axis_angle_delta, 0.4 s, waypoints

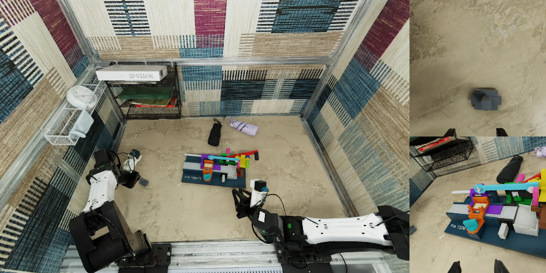R 181 -57 168, 87 43 -26, 30 -86 -42, 29. L 291 382 103, 47 -15 -87, -40 -91 -6, 32. Camera -109 69 863, 63 0 -78, -2 -100 -1

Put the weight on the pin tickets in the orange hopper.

right position: 0.0 0.0 0.0; rotation: 0.95 -0.12 0.27 0.1; gripper: 2.9
left position: -0.2 -0.7 -2.2; rotation: -0.88 0.33 -0.35 3.7; gripper: 3.1
